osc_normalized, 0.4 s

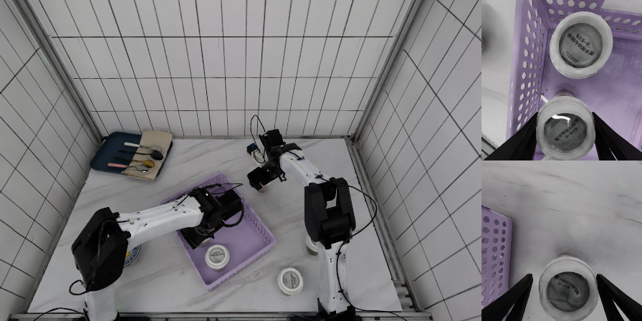R 480 -139 67, 31 26 -92, 63 -78 -1, 91. L 262 70 75, 24 25 -94, 67 -74 -3, 72. Camera -116 -62 889, 64 0 -77, 0 -100 0

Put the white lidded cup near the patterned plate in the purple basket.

[0.000, 0.000, 0.000, 0.000, 0.000, 0.000, -0.99, -0.001, -0.002, -0.001, 0.003, 0.001, 0.000, -0.45]
